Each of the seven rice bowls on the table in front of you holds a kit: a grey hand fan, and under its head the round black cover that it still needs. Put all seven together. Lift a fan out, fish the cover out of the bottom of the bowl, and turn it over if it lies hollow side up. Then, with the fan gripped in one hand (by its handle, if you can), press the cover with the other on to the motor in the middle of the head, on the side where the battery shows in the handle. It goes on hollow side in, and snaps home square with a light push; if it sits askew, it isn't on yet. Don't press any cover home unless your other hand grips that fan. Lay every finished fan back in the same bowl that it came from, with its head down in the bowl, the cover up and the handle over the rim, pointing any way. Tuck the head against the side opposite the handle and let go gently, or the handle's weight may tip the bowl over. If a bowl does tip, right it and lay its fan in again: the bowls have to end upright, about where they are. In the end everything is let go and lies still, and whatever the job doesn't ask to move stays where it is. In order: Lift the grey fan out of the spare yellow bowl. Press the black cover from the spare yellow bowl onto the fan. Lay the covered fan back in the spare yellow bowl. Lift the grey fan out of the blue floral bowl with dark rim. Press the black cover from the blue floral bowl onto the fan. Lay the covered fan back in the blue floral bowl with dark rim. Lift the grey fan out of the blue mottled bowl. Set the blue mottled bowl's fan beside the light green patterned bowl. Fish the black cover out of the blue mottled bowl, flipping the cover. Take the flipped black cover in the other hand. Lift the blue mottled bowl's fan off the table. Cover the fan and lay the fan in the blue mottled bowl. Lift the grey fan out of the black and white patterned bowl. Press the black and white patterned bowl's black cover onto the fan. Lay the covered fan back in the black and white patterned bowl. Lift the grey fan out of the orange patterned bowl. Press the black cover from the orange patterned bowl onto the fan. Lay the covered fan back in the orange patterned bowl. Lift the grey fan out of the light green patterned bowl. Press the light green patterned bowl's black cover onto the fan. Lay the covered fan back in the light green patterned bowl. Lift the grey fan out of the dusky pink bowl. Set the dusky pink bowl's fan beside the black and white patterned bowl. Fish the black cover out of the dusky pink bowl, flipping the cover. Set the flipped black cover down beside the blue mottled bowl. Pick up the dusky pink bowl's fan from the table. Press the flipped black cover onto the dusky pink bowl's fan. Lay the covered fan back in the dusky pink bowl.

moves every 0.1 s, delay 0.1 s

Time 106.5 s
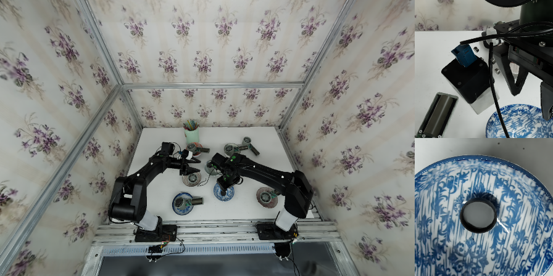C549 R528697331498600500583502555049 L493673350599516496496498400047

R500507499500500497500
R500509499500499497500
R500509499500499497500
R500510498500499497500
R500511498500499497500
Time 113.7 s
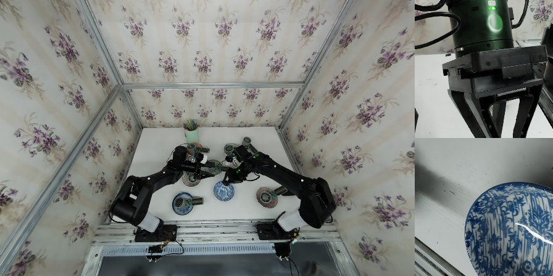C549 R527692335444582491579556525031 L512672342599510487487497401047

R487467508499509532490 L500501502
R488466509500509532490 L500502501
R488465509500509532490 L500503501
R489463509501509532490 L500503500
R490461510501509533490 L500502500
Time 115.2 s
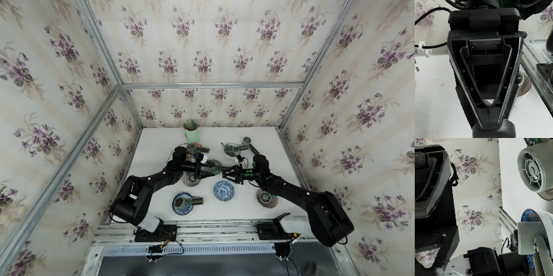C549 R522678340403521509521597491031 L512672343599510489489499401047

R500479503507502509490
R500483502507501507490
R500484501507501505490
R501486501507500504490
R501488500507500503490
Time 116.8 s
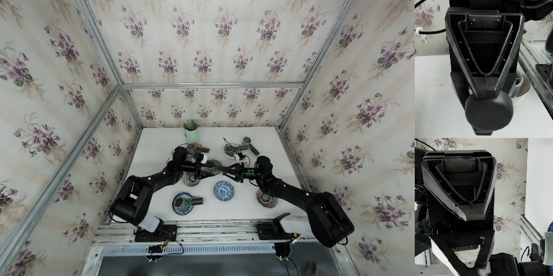C549 R522672341401511512511599498031 L513673343599509489489497401047

L518495497501499491500
L518489500503498490500
L515486502504498492500
L511486503504497494500
L510487503504497495500
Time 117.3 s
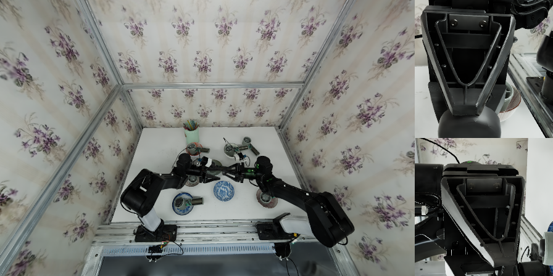C549 R522672341401511512511599498031 L520675339599503486486495401047

L509490504504497496500
L508492505503498497500
L508492505503498498500
L509492505503498498500
L507491506503498498500
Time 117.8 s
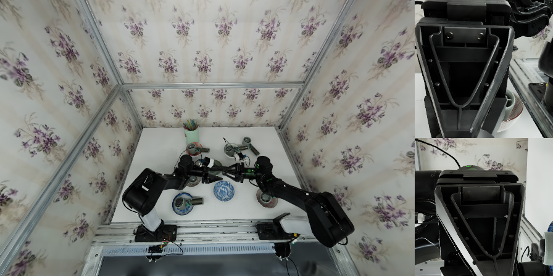C549 R522672341401511512511599498031 L522674339599501487487496401047

L505492506503498498500
L503492506503498498500
L503493506503498498500
L503493506503498498500
L503492506503499498500
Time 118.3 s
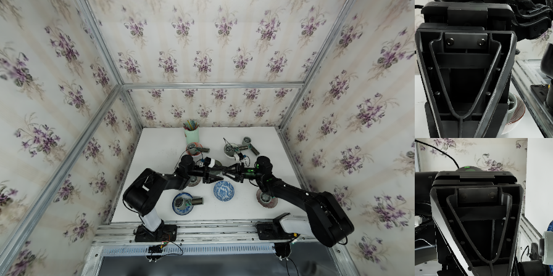C549 R522672341401511512511599498031 L523674339599501487487496401047

L502493505503499498500
L501494503
L500497501
hold
hold
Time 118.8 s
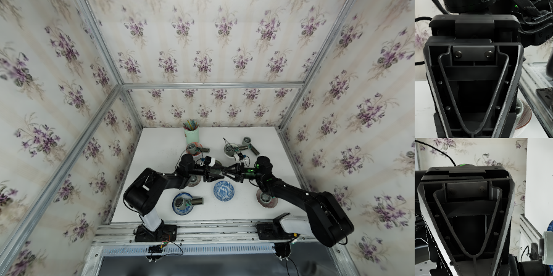C549 R522673341401511512511599498031 L524672340599500488488499401047

hold
L500500500499500500460
L500500500499500500460
L500500500500500500470
L500500499500500500470
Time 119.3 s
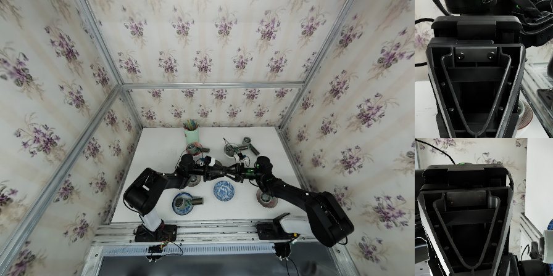C549 R522673341401511511511599497031 L524672340599499489489499401031

L500500499500500500470
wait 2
R500499500500500500516
R500500500500500500516
R500500500500500500514
hold
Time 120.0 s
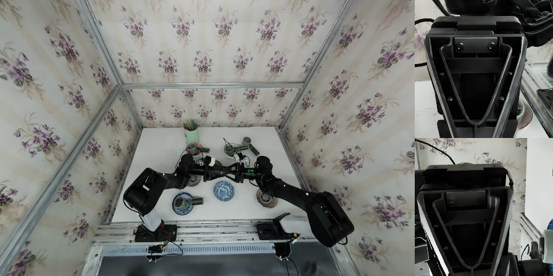C549 R522673341401511511511599497045 L524672340599499489489499401031

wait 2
R509498499
R519497497
R531500502505501497500
R536502504510500494500
R528504503510499494500
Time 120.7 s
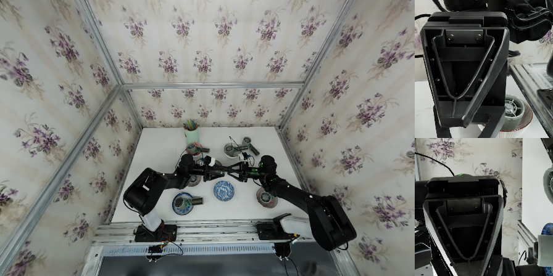C549 R529673344402513517513599497045 L524672340599499489489499401031

R523506508513498491500 L495500501499499501490
R522506514518498489500 L489501502497498503490
R517502513516498491500 L490501501497498503490
R519508516517499490500 L489500503494494506490
R521512517518500489500 L490501505490491509490
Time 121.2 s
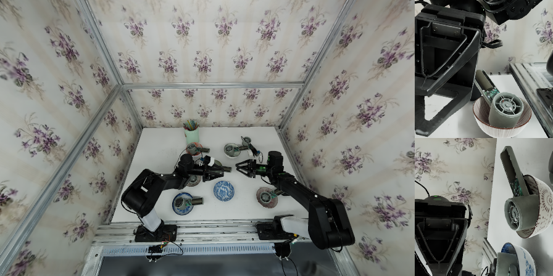C549 R541677351405522524525596510045 L523671340599501490490497401031

R517508515516500491500 L491503505491492509490
R520507519518501489500 L490507508488489511490
R522508523520501488500 L490511511485487514490
R518505521517501490500 L491509510487489512490
R521507523518502488505 L491505510488488512490
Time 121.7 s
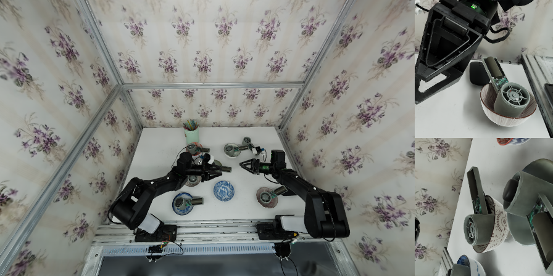C549 R548682357409528530536590524045 L520671341600509499501486401031

R523508524520502487505 L491504512487487513490
R518504521517501489500 L492503510490489511490
R522506524518502489500 L491501510490488512490
R523506527520502487500 L490502509488488514490
R519503524517501489500 L492501507490490512490
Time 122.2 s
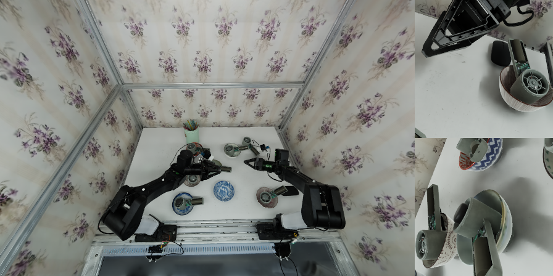C549 R558688365416535541550578538050 L517673345596525513520472406031

R522503527520502488500 L491500506490490513490
R524503530522503487500 L490503505488489515490
R519501526519502489500 L491502504490491513490
R523502529520503488500 L491500503490490514490
R525502532523503487500 L489502503489489516490
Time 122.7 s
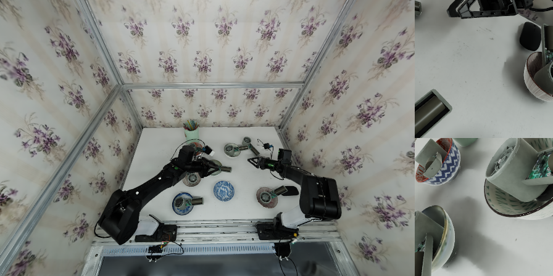C549 R567694374423538551562563547050 L515673349588542521537466413031

R521500528520502489500 L490500502491491513490
R523501530521503488500 L489500503491490515490
R525500533523503486500 L487505503490489518490
R520498529519502488500 L490504502491491515490
R524499531520503488500 L489506503490491517490
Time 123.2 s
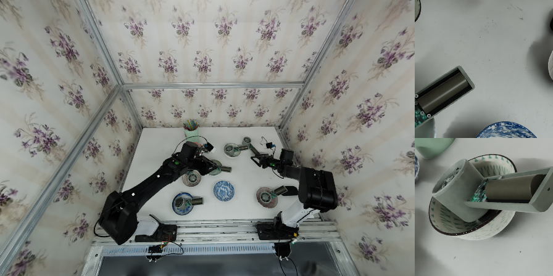C549 R576699382431537562572544554050 L512672351577558527552467421031

R527498533523503486500 L486512503488490520490
R522498528520502489500 L489510503490492517490
R523499529520503488500 L487508502490492519490
R522497531521503487500 L485509501489491521490
R517495526518502489500 L487508501491493517490
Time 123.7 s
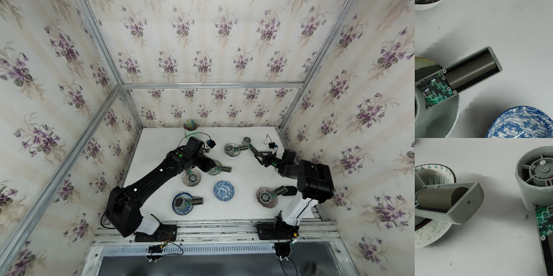C549 R585703391439534571579524556050 L510672353561573529566473430031

R515497526516502490500 L486508499491493517490
R514497525515502491500 L485510497491493517490
R513498525514502492500 L488507499492493516490
R508499521510501494500 L488506499492494515490
R504498519508501496500 L488506497493494513490
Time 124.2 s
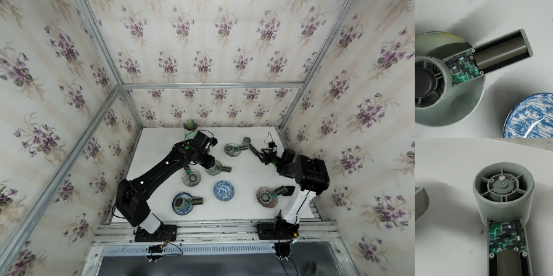C549 R589707399444530577582508557050 L508673355545585528575481437031

R501497518507500497500 L489506497493495511490
R500499515506500498500 L490505496494496510490
R498499512504500498500 L492504497494497508490
R496498511504499499500 L492504497495497508490
R495498512504499499500 L492504498495496509490
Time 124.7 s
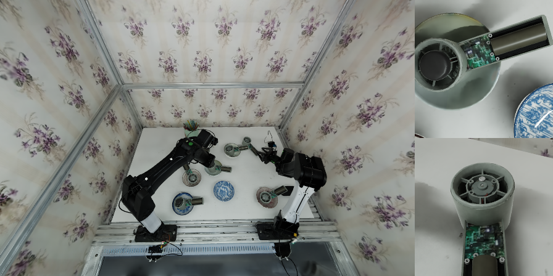C549 R591708402446528579583504555050 L506674356535590526579486441031

R494499512503499499500 L492503498495496509490
R494499509 L493503498495497508490
R495496508 L492503497495497507490
R496495507 L493504496495498506490
R496496506 L494503496496498505490
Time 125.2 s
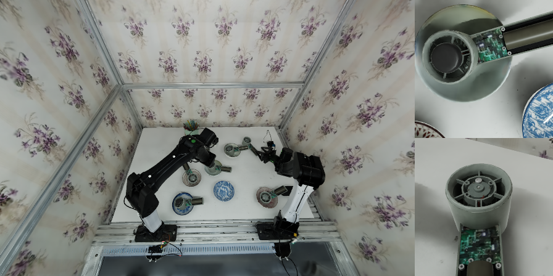C549 R591709404447528580583502555050 L505674356528592525582490443031

R495496505 L495504496496499504490
R495497505 L496503496497499503490
R496497505 L497502497497499502490
R498498503 L498501498
hold
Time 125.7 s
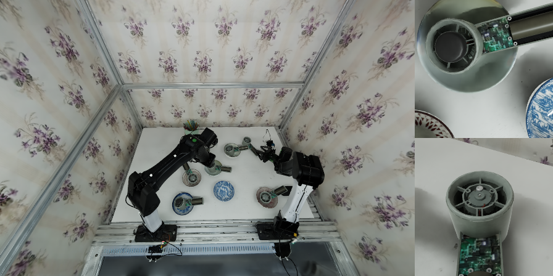C549 R590708406446527580583501556050 L504674355525594523583492445031

hold
hold
hold
hold
R495505504
R491509508
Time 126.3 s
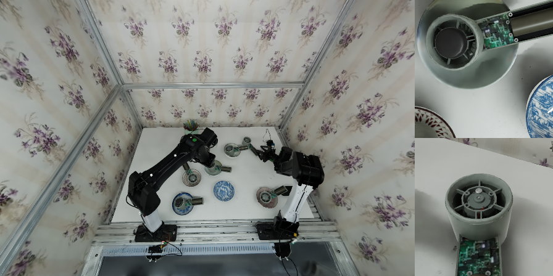C549 R590708406446526580583501556050 L503674355524595522583492445031

R487514512500499501500
R488514513
R491512513
R496506509
R497503508
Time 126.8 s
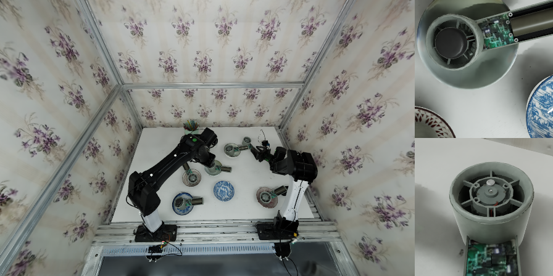C549 R585714410444527578582503558050 L503674355524595522583492445031

R498503508
R498504508
R497506507
R498505505
R498504505
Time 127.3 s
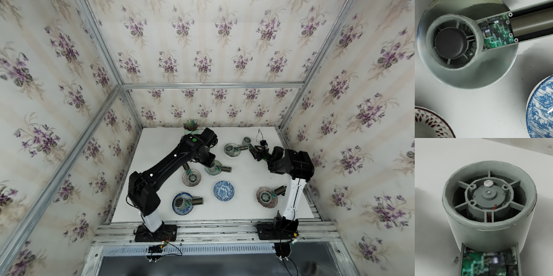C549 R583716412444526579582502557050 L503674355524595522583492445031

R498504506
R499503505
R500502503
hold
hold
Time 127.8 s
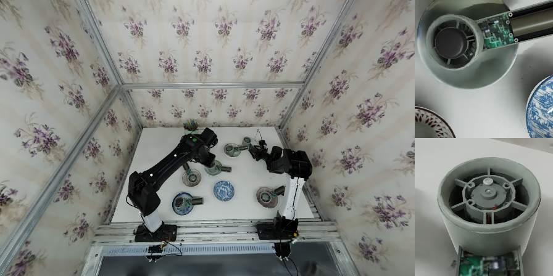C549 R582718414444526579582502557050 L503674355524595522583492445031

hold
R501501500501501500460 L499494498
R501501500501501500460 L498487496
R500501499500500500465 L496482493
R500501499500500500465 L493481490
R504494494500500500465 L492486488
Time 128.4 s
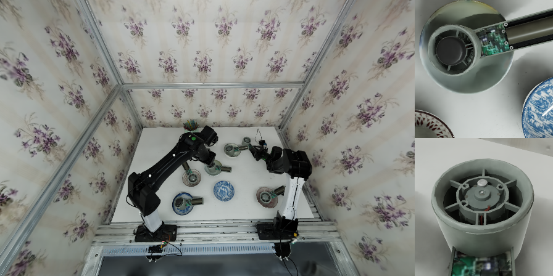C549 R582718414445525580583501556036 L504670356526594524583491445031

R507487489 L491489488497500502490
R509473486 L492495490497500502490
R508459485 L493498491498500502490
R509449489 L494500492
R501440492504498498490 L494499493
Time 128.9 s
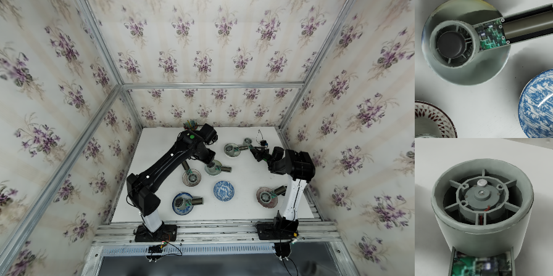C549 R583716411446528579583504555036 L503667354526594524583491445031

R494441492504497498490 L495499493
R489445490502497498490 L495499493
R489461491501497498490 L495499494
R483463491501497497490 L496498496
R480462491501497496490 L497498497
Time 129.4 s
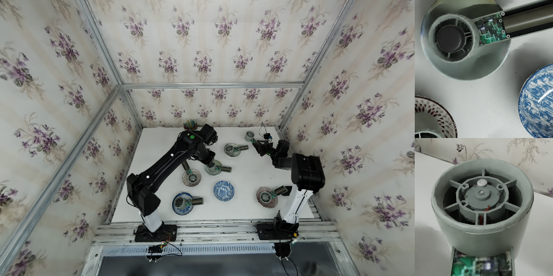C549 R582696409445527579583502556036 L503667353524594522583491445031

R477453491502497496490 L498498498
R483455494504497496490 L498499499
R482455491505497495490
R480458488505497494490 L499502500
R473457482505496493490
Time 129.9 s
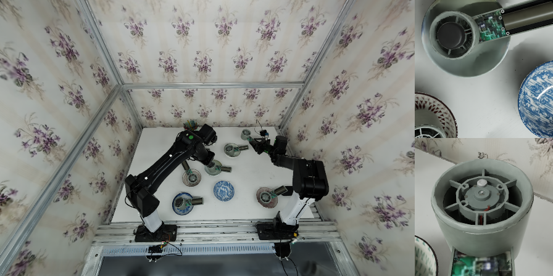C549 R574688406443531576581501559036 L502666353525594522583491445031

R478461486506497494490
R479469481507497494490
R479479476506497493490
R473484468506496492490
R479484474506496494490
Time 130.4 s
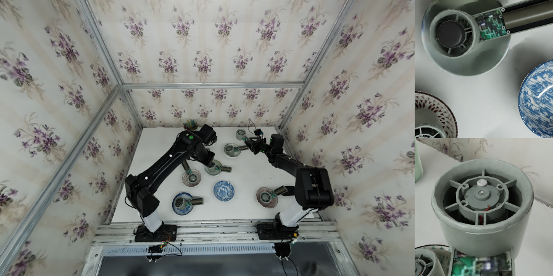C549 R565680401442533575578495563036 L502666352524594522583491445031

R480485474507496493490
R481488473507496493490
R475491466507495492490
R480489473507496494490
R482487475508497494490
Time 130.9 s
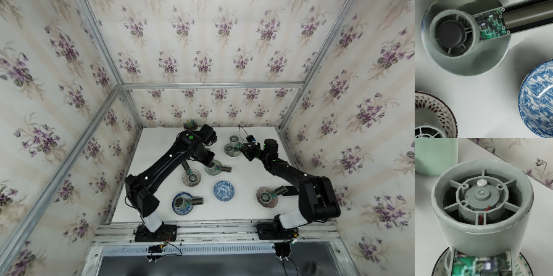C549 R554681389440537571572488568036 L502666352524594522583491445031

R482489474508497493490
R476490468508496492490
R482489475507496494490
R483489476507497494490
R483491475507498494490
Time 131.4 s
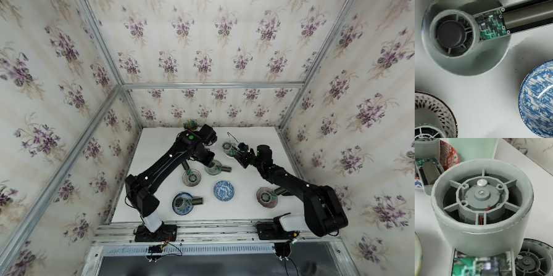C549 R543681377437540567565480573036 L502666352524594522583491445031

R477493468507497493490
R483491475507497495490
R485491478507498495490
R484492477507499494490
R481493473507498494490
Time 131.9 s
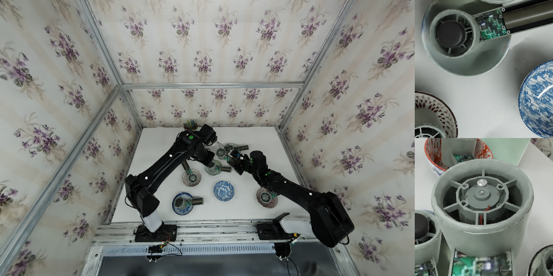C549 R533683366437543564559472576036 L502666352524594522583492445031

R478492471507497494490
R480492473507498494490
R489491483507500496490
R493491486506500497490
R494490488506501498490
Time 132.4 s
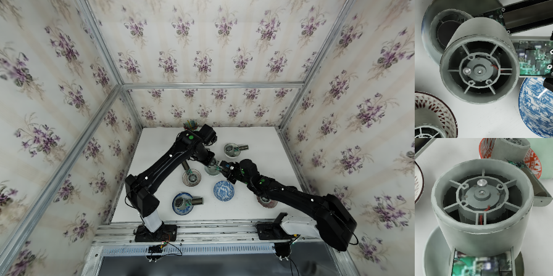C549 R522684354436547560549465580036 L502666352524594522583492445031

R493490488506500498490
R493489488506500499490
R499487496505501501490 L502505502
R503486500505502502490 L504510503
R504485502505502503490 L503509503
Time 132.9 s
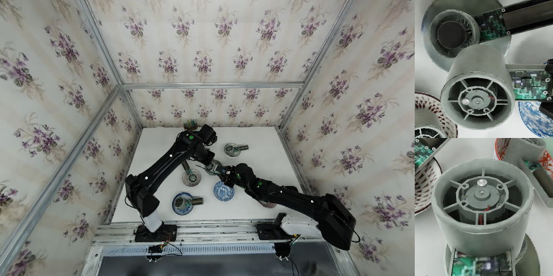C549 R519686350437549560546462580036 L502667353524594522583492445031

R503485502505501503490 L504509504
R503485501504501503490 L505508505
R502485501504501503490 L505510505
R502487501504501503490 L505510505
R501492501503500502490 L505510505
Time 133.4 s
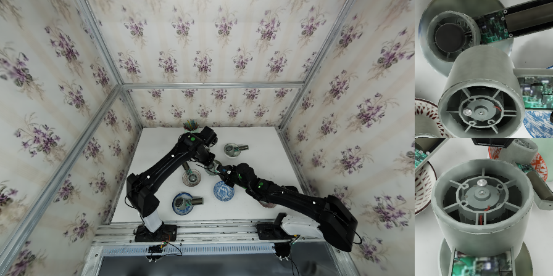C549 R519684350437548562548461579036 L503670353524594522583492445031

R500497501 L504511505
R500498501 L504510504
R499497501 L503508503
R499497501 L503506503
R499498501 L502505502
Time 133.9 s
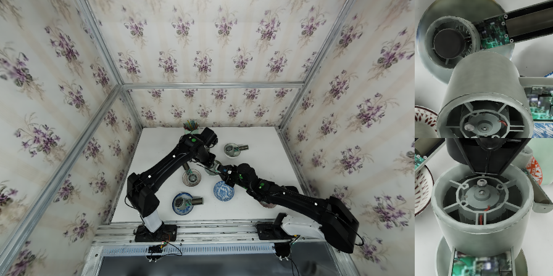C549 R520682350437546563548460578036 L504672354525594523583492445031

L502505502
L502505501
L502505501
L501503501
hold
